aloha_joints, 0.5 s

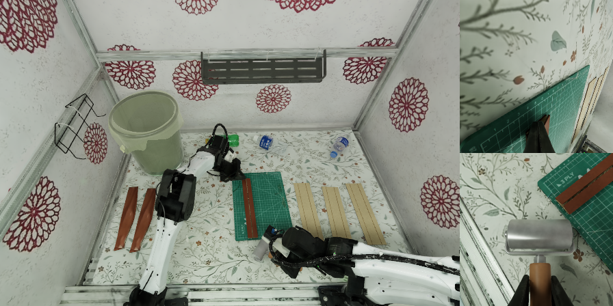R joints 61 59 26 -26 -1 13, 120 -85 69, 26 47 -84, 77 -63 -11, 23. L joints -23 148 120 -40 40 -30, 473 -13 20, 0 -70 -71, -2 -71 70, 0. Camera -104 68 878, 64 -3 -77, -7 -100 -2
[-0.393, 2.591, 2.086, -0.706, 0.702, -0.521, 0.00, 1.065, 1.029, 0.459, -0.455, -0.014, 0.223, 0.24]

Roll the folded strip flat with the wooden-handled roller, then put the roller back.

[-0.394, 2.593, 2.084, -0.710, 0.693, -0.525, 0.00, 1.173, 1.324, 0.825, -0.703, 0.257, 0.763, 0.00]
